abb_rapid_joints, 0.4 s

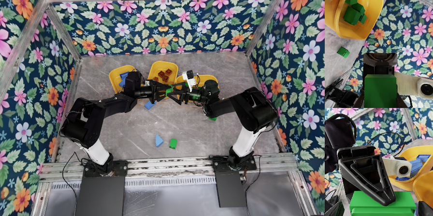R joints 25 102 36 68 -50 30, 321 -19 186, 26 96 0, 84 -23 -49, 86. L joints -26 96 48 28 49 -101, 326 -3 182, 20 -95 -24, 48 -12 87, 31. Camera -156 36 896, 48 -1 -88, -4 -100 -1
T_ROB_R: MoveAbsJ [25.0,102.3,35.8,68.2,-50.2,30.4], vmax, fine, tool0;
T_ROB_R: g_MoveTo 86.0;
T_ROB_L: MoveAbsJ [-26.2,95.7,47.9,28.0,48.8,-100.6], vmax, fine, tool0;
T_ROB_L: g_MoveTo 31.2;

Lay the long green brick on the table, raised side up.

T_ROB_R: MoveAbsJ [25.1,102.9,35.9,69.3,-49.8,31.1], vmax, fine, tool0;
T_ROB_R: g_MoveTo 43.8;
T_ROB_L: MoveAbsJ [-26.2,95.7,47.9,27.9,48.7,-100.5], vmax, fine, tool0;
T_ROB_L: g_MoveTo 0.0;
